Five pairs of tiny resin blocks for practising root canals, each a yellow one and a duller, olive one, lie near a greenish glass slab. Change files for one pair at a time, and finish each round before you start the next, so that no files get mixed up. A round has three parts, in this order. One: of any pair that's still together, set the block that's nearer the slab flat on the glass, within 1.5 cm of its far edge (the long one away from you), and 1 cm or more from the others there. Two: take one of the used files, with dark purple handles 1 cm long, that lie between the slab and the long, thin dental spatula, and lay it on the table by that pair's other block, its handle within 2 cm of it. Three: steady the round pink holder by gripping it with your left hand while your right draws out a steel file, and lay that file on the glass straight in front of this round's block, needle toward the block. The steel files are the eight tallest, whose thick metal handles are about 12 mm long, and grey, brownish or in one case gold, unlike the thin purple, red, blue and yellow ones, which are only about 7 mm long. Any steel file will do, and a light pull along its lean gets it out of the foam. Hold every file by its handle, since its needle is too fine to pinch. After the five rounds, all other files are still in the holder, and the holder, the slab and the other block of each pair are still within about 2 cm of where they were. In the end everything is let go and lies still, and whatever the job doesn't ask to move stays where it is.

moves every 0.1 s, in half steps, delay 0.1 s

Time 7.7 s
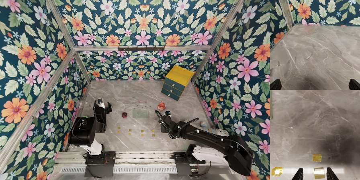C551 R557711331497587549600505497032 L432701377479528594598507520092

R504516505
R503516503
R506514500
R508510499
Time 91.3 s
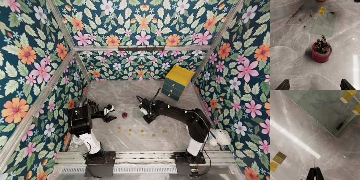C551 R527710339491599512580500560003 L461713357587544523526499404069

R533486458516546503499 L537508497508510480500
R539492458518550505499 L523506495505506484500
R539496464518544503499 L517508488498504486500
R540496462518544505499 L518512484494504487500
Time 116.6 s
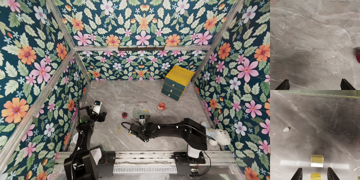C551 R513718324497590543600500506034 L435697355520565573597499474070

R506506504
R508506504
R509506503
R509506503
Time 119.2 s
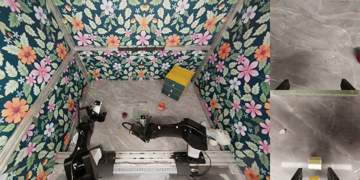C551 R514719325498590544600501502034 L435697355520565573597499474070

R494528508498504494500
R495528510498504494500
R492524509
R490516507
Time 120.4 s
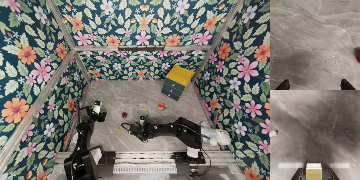C551 R514724326502590543600498500034 L435697355520565573597499474070

hold
hold
hold
hold
R500500500500500500466
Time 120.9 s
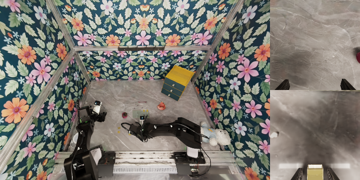C551 R514724326502590543600498500034 L435697355520565573597499474070

R500500500500500500466
R500500500500500500482
R500500500500500500482
R500500500500500500482
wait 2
R502464499
R504430499499500498490
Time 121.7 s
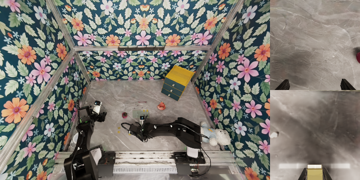C551 R513723326502590543600498500019 L435697355520565573597499474070

R500418513502486499490
R504416526501472502490
R510442537500458500490
R508466539499448496490
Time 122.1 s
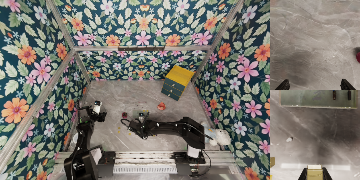C551 R512714330498590545600500504019 L435697355520565573597499474070

R500486534497440497490
R494494527495434497490
R490494526496432501490
R482488529497432505490
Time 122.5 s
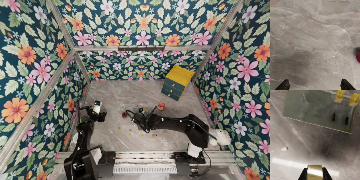C551 R515713339492591542596495529019 L435697355520565573597499474070

R480486529498430507490
R478484530498430507490
R478484530498430507490
R476484529499430509490
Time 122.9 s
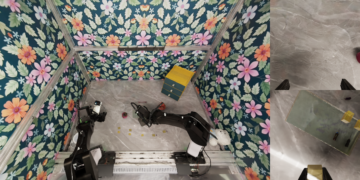C551 R516713346483592536585495553019 L435697355520565573597499474070

R470484531499430509490
R468490531499430509490
R470494531498428507490
R473498528498428507490
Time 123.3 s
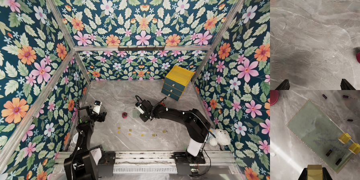C551 R515712354473592530568496573019 L435697355520565573597499474070

R475496527496430508490
R476496522496430508490
R479496519494430506490
R480498517494430506490
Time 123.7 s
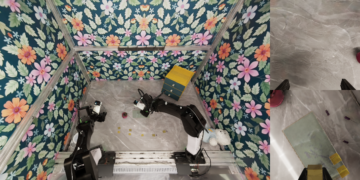C551 R514712362466591522546496589019 L435697355520565573597499474070

R482500516494430506490
R485502513492430507490
R487514500492440507490
R488522487492454507490
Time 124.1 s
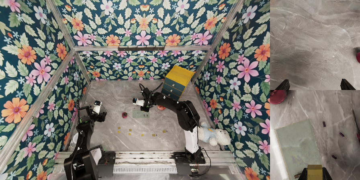C551 R513713370462592513522496598019 L435697355520565573597499474070

R488528475492464507490
R484522478492472509490
R482516483493476511490
R482512489493480511490
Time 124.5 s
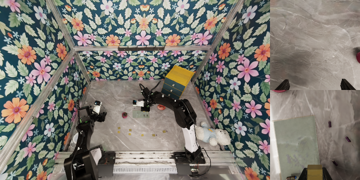C551 R514718369462592506510497599020 L435697355520565573597499474070

R483510493495482510490
R483510493495484512490
R484508488495486510490
R482502489495488512490
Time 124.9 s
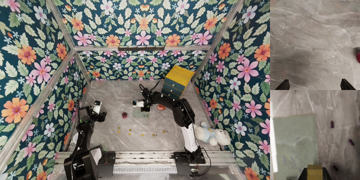C551 R514720370462592505507497600020 L435697355520565573597499474070

R481500487495488512490
R482496489495490512490
R481496487494490513490
R483496487494492513490
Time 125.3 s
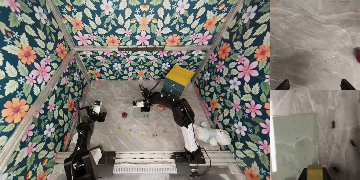C551 R514721370462592505505497600020 L435697355520565573597499474070

R483496487494492513490
R484496490495492510490
R489498491496494508490
R494498494
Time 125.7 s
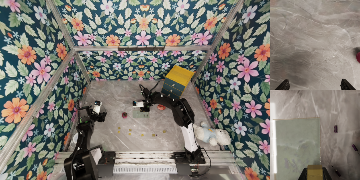C551 R512721369458591502503499600020 L435697355520565573597499474070

R497498497
hold
hold
hold
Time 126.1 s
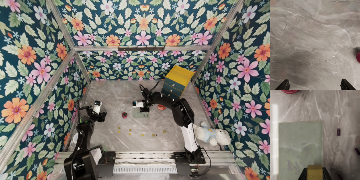C551 R512720368457590500501500600020 L435697355520565573597499474070

hold
R501504502
R501510504
R503510501
R503510501
R504510499
R504510499
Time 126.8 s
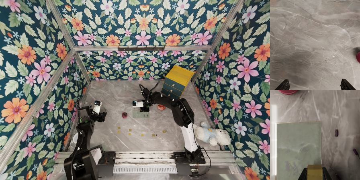C551 R511720369456590501501499600020 L435697355520565573597499474070

R505510496
R505510496
R505508496
R505508496
R505508496
R503506497
hold
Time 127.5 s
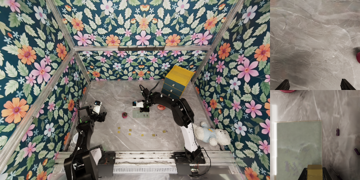C551 R512721369456590501501500600020 L435697355520565573597499474070

hold
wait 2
R500500500499500498514
R500500500499500498508
R501500502499500498506
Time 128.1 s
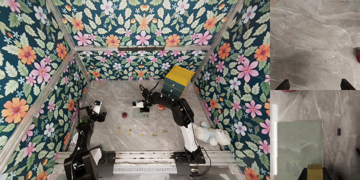C551 R512722369457590500501500600025 L435697355520565573597499474070

hold
R500496500
R499494503
R497492503
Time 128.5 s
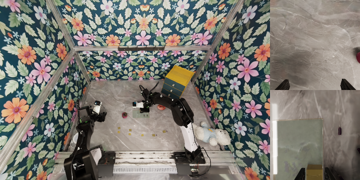C551 R512722369457590500501501600027 L435697355520565573597499474070

R497494503
R499496503
R499464498
R501430497
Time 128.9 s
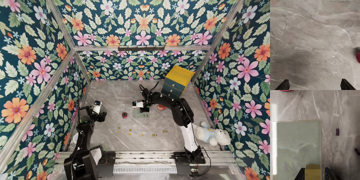C551 R512721369457590500501500600027 L435697355520565573597499474070

R504410507501492496500
R511404513504484492500
R519430519505474488500
R533476517502466480500
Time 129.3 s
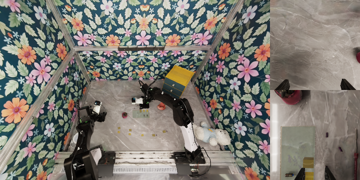C551 R510708373457590502497497600027 L435697355520565573597499474070

R542522512495462472500
R545542509494460468500
R537548505494464475500
R532544500496470482500
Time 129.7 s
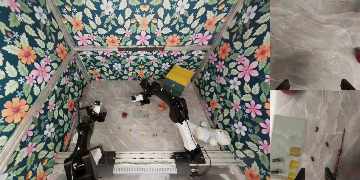C551 R513708379466594498481495598027 L435697355520565573597499474070

R527540498498478486500
R519536500499484490500
R513526502500488494500
R506522500501492496500
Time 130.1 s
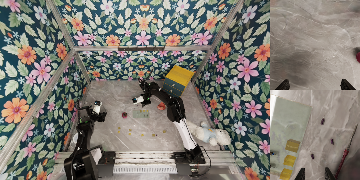C551 R516714379472596494470497595027 L435697355520565573597499474070

R504520499
R501522497
R498528494
R497532490
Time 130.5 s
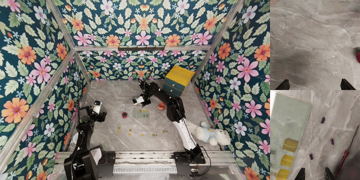C551 R516716380473596495468496595027 L435697355520565573597499474070

R497530490
R498524494
R501520496
R502518493
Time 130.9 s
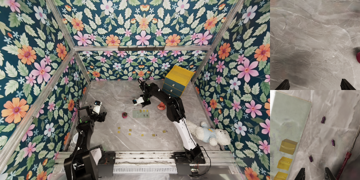C551 R516717380473596495468495595027 L435697355520565573597499474070

R501518491
R501518491
R503518491
R504516492
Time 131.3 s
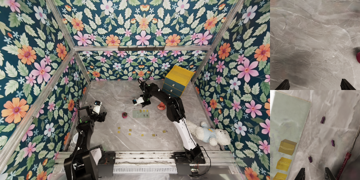C551 R516718380473596495468496595027 L435697355520565573597499474070

R501510496
hold
hold
hold
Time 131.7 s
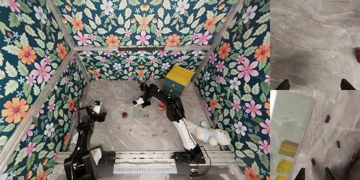C551 R516720379474596494468498595027 L435697355520565573597499474070

R498496501
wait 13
R499498496500496500493
R498500494500492500494
R498508494498492501500
R498514494498494501500
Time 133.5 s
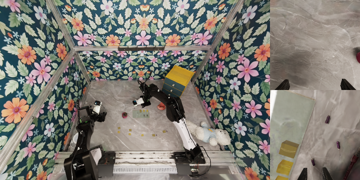C551 R516720379474596494466497594021 L435697355520565573597499474070

R498520494
R498522494
R498528494496496499500
R499532492493496498500
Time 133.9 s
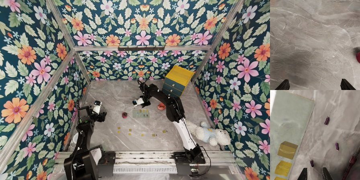C551 R516720379474596494466496594021 L435697355520565573597499474070

R499532492493496498500
R499526492493496498500
R498514494
R497506497
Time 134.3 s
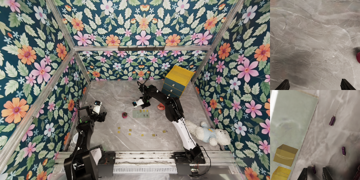C551 R516724379475596492465499594021 L435697355520565573597499474070

R498506494
R499508492
R503510491
R501506491
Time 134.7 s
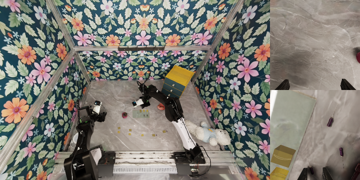C551 R516724379475596492464499593021 L435697355520565573597499474070

R501502496
hold
hold
hold
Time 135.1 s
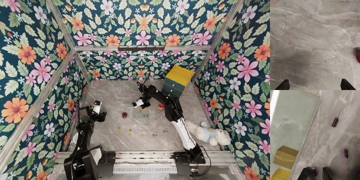C551 R516725378475596490464500593021 L435697355520565573597499474070

hold
hold
hold
R500500500503500501480
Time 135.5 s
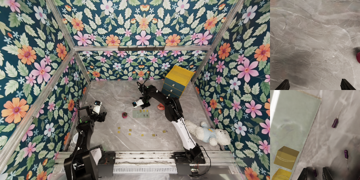C551 R516725378475596490464500593021 L435697355520565573597499474070

R500500500503500501480
R500500500502502499494
hold
hold
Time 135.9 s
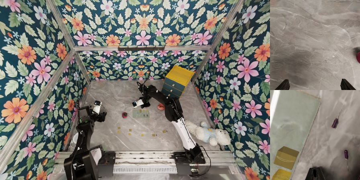C551 R516725378475596490464500593005 L435697355520565573597499474070

hold
hold
hold
L513508500496516501500
